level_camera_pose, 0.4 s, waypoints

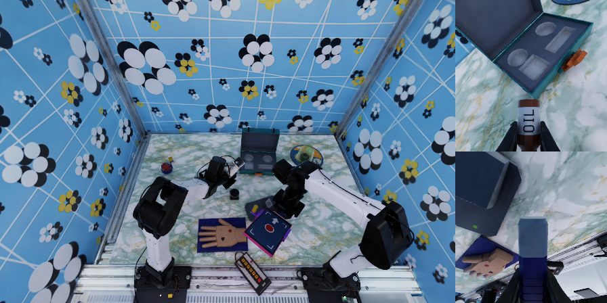R 204 758 309, -16 97 -19, 75 -1 -66, 25. L 26 806 540, 52 57 64, 61 27 -74, 24. Camera 883, 0 77 64, 100 0 0
R551690327484597481575499434025 L507702385552557564561527426024

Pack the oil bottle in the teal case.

R551689327484597481575499434000 L536699397573560533514534407019
